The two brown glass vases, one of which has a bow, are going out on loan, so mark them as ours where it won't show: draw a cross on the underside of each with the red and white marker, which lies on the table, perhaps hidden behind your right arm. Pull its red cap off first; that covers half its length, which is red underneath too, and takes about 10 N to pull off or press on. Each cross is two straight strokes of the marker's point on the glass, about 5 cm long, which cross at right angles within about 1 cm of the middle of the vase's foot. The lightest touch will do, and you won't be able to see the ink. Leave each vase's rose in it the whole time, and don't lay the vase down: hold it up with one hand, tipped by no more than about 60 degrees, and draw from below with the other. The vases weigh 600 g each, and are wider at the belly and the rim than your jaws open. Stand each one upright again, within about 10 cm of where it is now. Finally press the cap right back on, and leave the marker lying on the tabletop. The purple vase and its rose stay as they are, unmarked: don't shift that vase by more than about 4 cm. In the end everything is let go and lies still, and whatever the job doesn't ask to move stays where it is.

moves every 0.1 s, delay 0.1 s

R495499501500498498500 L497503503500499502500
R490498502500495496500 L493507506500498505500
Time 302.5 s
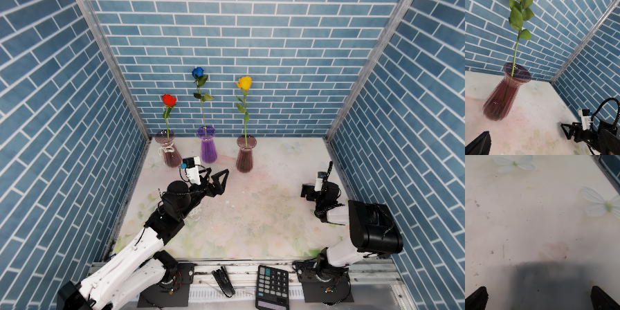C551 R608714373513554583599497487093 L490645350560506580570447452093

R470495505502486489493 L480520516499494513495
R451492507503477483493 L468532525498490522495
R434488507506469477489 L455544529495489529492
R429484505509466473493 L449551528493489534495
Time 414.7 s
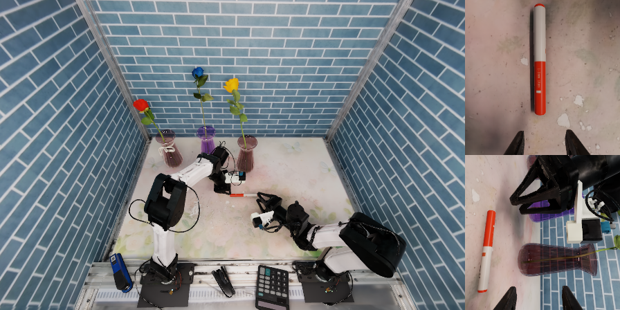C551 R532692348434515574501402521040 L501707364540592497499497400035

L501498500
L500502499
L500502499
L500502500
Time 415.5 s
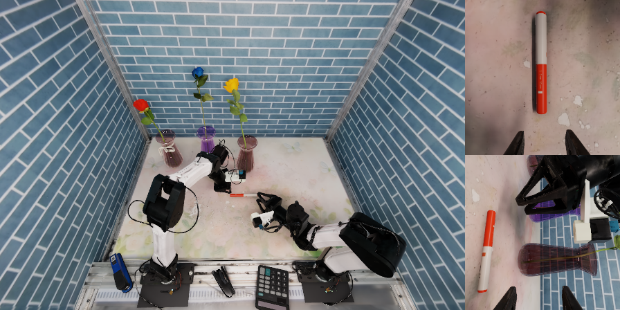C551 R532692348434515574501402521040 L501705365541591498499498400035

L500502500
L500502500
L500502500
L500502500
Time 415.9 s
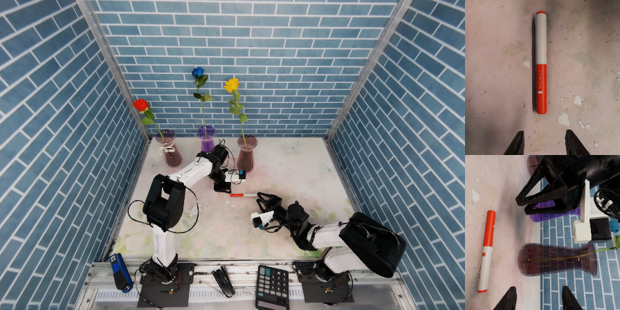C551 R532692348434515574501402521040 L501705365541591498499498400035

L500502500
L500502500
hold
L500502500
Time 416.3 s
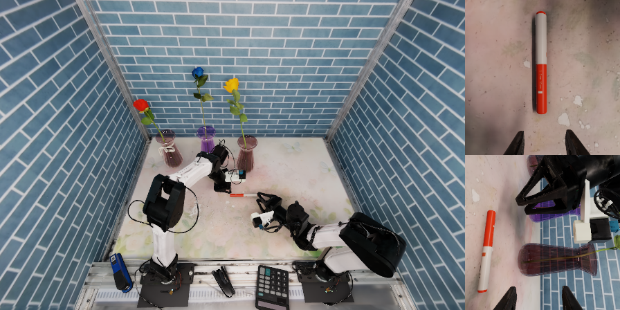C551 R532692348434515574501402521040 L501705365541591498499498400035

L500502500
done
